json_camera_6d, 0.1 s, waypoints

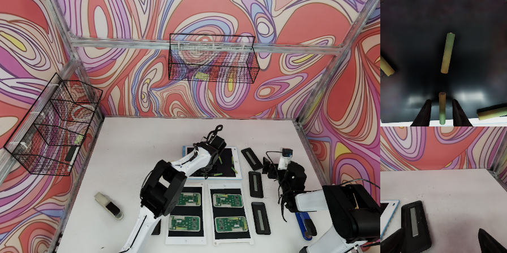R 383 153 948, 1 -49 87, 100 6 2, 91. L 67 209 985, -1 45 89, 100 6 -2, 24. Camera 894, 3 -66 -75
{"right": {"position": [0.383, 0.153, 0.948], "rotation": [0.056, -0.869, -0.491, 0.998, 0.056, 0.016], "gripper": 0.091}, "left": {"position": [0.067, 0.209, 0.985], "rotation": [0.057, -0.892, 0.449, 0.998, 0.056, -0.015], "gripper": 0.024}}

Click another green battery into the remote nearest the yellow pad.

{"right": {"position": [0.383, 0.153, 0.948], "rotation": [0.056, -0.869, -0.492, 0.998, 0.056, 0.016], "gripper": 0.091}, "left": {"position": [0.066, 0.209, 0.985], "rotation": [0.055, -0.893, 0.447, 0.998, 0.051, -0.021], "gripper": 0.025}}
